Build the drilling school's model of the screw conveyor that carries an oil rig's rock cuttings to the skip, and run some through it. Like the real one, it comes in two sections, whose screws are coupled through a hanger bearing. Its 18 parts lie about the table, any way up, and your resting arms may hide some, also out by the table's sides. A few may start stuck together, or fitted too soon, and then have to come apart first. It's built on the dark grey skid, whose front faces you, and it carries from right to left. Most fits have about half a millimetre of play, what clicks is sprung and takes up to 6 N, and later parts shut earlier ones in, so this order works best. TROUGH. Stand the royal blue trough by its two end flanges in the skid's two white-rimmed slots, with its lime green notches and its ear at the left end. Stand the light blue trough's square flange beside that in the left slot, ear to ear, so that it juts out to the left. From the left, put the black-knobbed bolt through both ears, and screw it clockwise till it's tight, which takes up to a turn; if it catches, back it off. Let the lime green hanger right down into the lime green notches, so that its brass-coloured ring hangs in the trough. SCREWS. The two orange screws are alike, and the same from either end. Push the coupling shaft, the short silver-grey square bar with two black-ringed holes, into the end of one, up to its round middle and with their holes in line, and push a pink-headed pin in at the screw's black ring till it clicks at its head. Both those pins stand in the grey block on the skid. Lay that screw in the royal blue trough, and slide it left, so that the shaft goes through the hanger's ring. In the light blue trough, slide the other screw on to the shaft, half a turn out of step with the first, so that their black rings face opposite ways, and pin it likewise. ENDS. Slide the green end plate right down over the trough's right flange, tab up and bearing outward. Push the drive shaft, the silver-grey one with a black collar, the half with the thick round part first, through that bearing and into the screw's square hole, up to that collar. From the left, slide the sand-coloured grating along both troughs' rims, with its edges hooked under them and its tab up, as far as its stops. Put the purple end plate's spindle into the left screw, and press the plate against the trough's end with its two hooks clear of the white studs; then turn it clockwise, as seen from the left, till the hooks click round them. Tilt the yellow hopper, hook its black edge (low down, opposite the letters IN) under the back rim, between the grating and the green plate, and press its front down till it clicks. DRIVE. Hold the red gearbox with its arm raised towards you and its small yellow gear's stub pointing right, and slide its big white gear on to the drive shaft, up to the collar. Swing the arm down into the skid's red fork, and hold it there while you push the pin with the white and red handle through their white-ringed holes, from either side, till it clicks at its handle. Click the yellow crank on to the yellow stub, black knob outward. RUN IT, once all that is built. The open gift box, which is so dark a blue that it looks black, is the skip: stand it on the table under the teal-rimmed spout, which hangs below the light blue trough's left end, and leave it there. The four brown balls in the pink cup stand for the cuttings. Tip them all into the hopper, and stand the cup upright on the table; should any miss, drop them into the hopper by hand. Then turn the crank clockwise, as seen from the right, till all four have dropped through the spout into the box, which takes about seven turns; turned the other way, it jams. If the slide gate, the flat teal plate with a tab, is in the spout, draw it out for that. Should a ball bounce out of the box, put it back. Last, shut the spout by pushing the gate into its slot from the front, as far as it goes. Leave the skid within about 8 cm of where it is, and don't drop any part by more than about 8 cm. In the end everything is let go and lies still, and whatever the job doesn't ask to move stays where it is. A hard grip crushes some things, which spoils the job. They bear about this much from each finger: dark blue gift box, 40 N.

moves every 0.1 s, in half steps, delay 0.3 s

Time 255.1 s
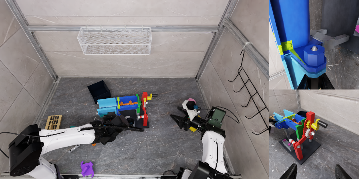C550 R552666351429524566568501573060 L469688357490555583508583446021

L506486502537502504490
L504486501533502503490
L504486499530502504490
L504486499526502505490
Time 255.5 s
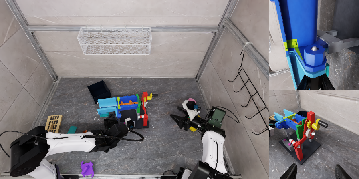C550 R552666351429524566568501573060 L470688357490536593507593464021

L504486499524502504490
L503486499522504503490
L503486499520504505490
L501486496519504506490
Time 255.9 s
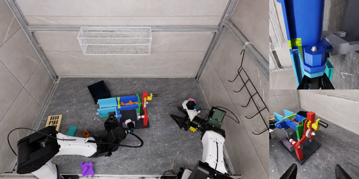C550 R552666351429524566568501573060 L470688357489522597505597478021

L501486496517504506490
L501490496514504507490
L501494496514504509490
L501494496509504510490
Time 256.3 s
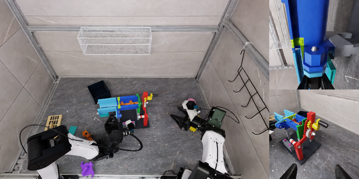C550 R552666351429524566568501573060 L470688358489513598505599487021

L501494496504504508490
L501494496499504508490
L501496496499504508490
L501496496499504508490
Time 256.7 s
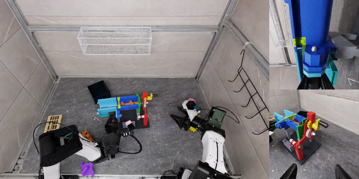C550 R552666351429524566568501573060 L470688358488505599505600495021

L501496496498504506490
L501498496
L501498496
hold
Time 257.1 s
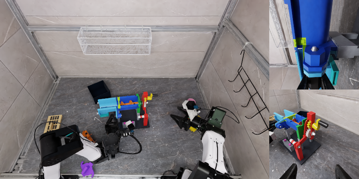C550 R552666351429524566568501573060 L470687358488504599502600496021

hold
hold
hold
hold
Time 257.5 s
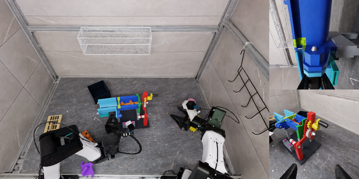C550 R552666351429524566568501573060 L470687358489505599501600496021

hold
hold
hold
L499500497501500498514
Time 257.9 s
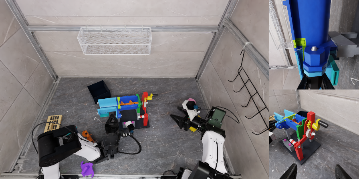C550 R552666351429524566568501573060 L470687358490505599500600495021

L499500497501500498512
L501500498501500498511
L481500506502490501500
L469502511501484503500
L468502512501484503500
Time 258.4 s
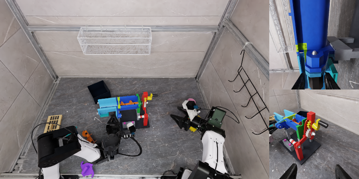C550 R552666351429524566568501573060 L474687356497505600501600495032

L471504509501486504500
L479506506499488504500
L491508489498494506500
L500508475498498506500
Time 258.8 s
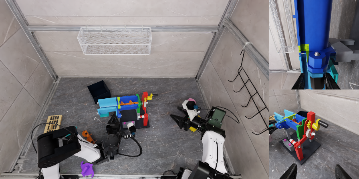C550 R552666351429524566568501573060 L473686356495505600503600496032

L503506465
L508504458
L508498469496502501500
L505492480492500497500
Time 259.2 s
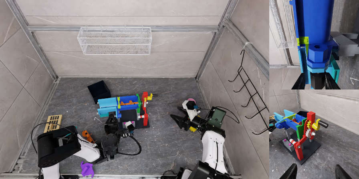C550 R552666351429524566568501573060 L470686356490504599502600496032

L503488491489500496500
L507492492485500495500
L511496493484500497500
L511500493482502498500
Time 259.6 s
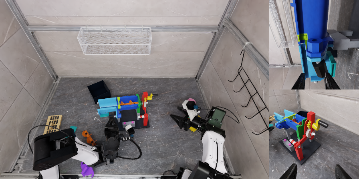C550 R552666351429524566568501573060 L470686352490506599501600494032

L507504492479502499500
L505502491479502499500
L507500492476502496500
L505500491474502495500
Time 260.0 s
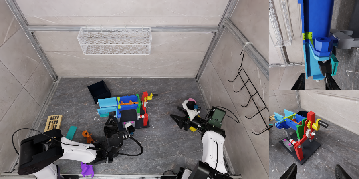C550 R552666351429524566568501573060 L470684352488512599505599488032

L504498489470502496500
L500498487468502495500
L498494487464500494500
L494494485460498495500
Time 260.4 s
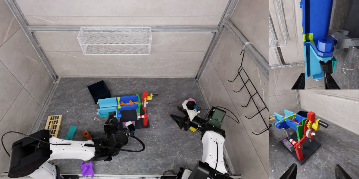C550 R552666351429524566568501573060 L471682351488521597508598479032

L491490484452496492500
L486488480448496491500
L482486477442496491500
L480488472440496490500
